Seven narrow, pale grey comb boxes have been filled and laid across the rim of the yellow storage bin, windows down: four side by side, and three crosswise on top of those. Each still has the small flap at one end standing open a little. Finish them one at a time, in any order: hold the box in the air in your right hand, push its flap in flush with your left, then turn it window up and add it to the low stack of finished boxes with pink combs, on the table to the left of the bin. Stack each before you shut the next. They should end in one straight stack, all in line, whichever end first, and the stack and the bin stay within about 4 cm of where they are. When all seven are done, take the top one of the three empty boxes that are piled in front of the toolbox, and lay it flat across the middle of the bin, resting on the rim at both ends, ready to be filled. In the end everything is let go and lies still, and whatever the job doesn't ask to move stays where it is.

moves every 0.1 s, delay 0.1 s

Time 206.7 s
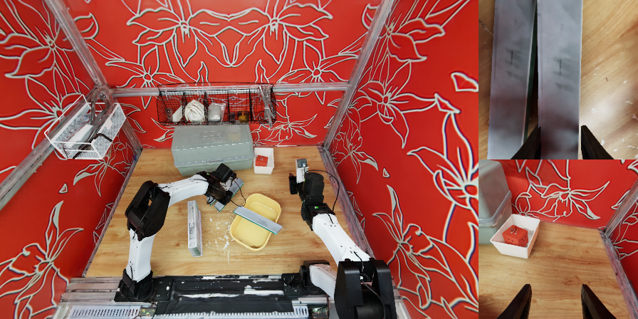C548 R558667379501535594599487504049 L479710374517595526582501443037

L477476520
L478481519502502498500
L486485513502503498500
L492491508501504498500
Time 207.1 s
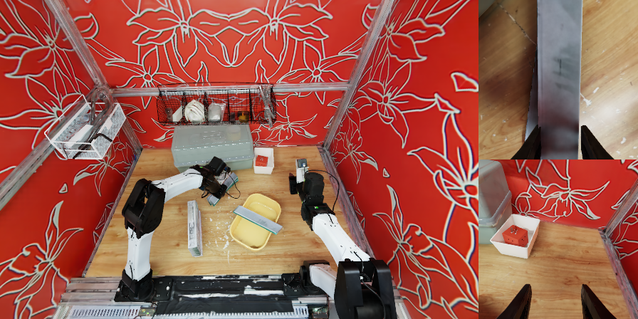C548 R558667379501535594599487504049 L471707381515595527584502446037

L496494506501504498500
L497496506501504497500
L498499505501503497500
L500502504501502497500
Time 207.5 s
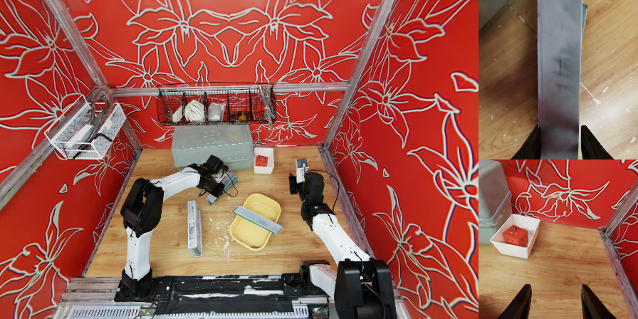C548 R558667379501535594599487504049 L469707382516595528583502445037

L501505502501502498500
L501506500500503498500
L500509499499502498500
L500512497
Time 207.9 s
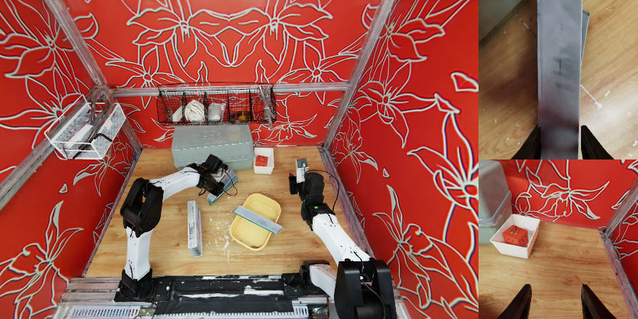C548 R558667379501535594599487504049 L469707384517594529583503445037

L500512497
L499510497
L499508498
L499506498
